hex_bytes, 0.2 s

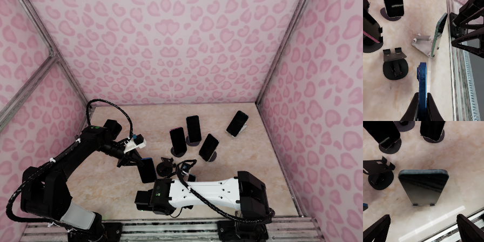R -10 731 252, 24 80 55, 91 1 -40, 90. L -188 709 354, 76 63 -15, 10 -34 -93, 8. Camera 882, -1 77 64, 100 2 0

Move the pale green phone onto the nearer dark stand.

8138007F77FB80F7F800480580280280380E806FFF
